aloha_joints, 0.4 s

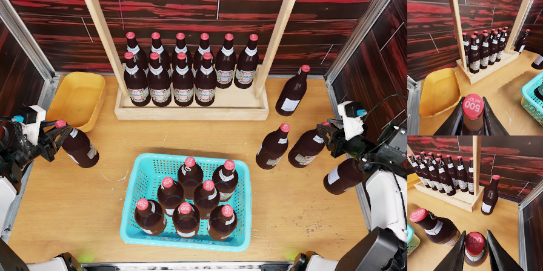R joints -32 80 55 -12 -50 -32, 378 -384 227, 83 39 -41, 44 -90 1, 35. L joints 29 80 45 5 59 27, 373 348 220, 80 -53 -27, -56 -83 0, 29. Camera -7 -12 867, 48 -4 -88, -1 -100 3
[0.514, 1.402, 0.790, 0.085, 1.038, 0.468, 0.31, -0.555, 1.397, 0.954, -0.216, -0.877, -0.558, 0.38]

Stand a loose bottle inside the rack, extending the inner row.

[0.518, 1.399, 0.753, 0.104, 1.056, 0.485, 0.00, -0.549, 1.395, 0.934, -0.208, -0.853, -0.542, 0.22]
